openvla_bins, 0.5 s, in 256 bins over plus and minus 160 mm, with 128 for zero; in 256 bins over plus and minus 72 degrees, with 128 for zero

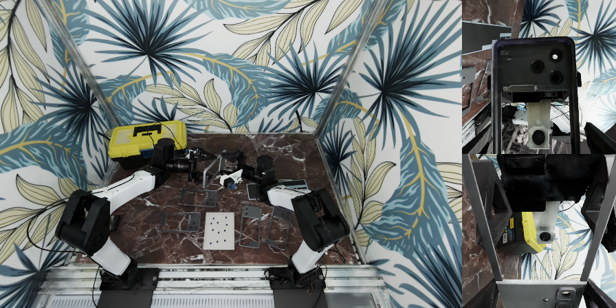R -35 37 817, -91 -31 28, 13 -84 -53, 82. L -70 52 777, 98 7 16, 15 -82 -55, 93. Camera 878, 0 -62 -78

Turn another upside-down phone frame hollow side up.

128 128 128 128 128 128 195 128 128 128 128 128 128 255
